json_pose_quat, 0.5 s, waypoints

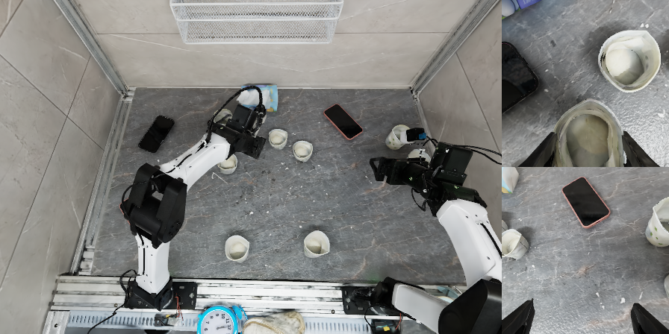R 364 -335 142, 69 23 -69, 11 -97 -21, 82. L 464 52 63, 41 -29 -86, -48 -87 7, 56. Camera 23 36 842, 42 3 -91, 2 -100 -2
{"right": {"position": [0.364, -0.335, 0.142], "rotation": [0.120, -0.919, -0.009, -0.376], "gripper": 0.082}, "left": {"position": [0.464, 0.052, 0.063], "rotation": [0.095, 0.937, -0.232, 0.243], "gripper": 0.056}}

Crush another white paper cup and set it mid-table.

{"right": {"position": [0.371, -0.454, 0.113], "rotation": [-0.041, -0.949, 0.181, -0.254], "gripper": 0.091}, "left": {"position": [0.464, 0.059, 0.040], "rotation": [0.063, 0.941, -0.235, 0.238], "gripper": 0.052}}
